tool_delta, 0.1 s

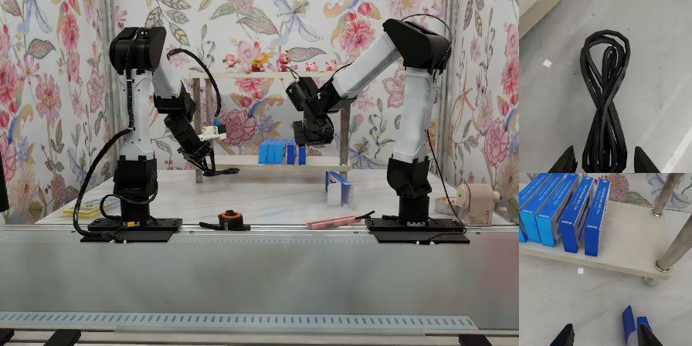R 147 180 1402, 5 49 87, 99 -11 0, 46. L -152 260 1439, 45 83 32, 56 2 -83, 44. Camera 333, 0 19 98, 100 1 0

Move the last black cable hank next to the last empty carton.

R436539448511455497510 L532545522468502547483
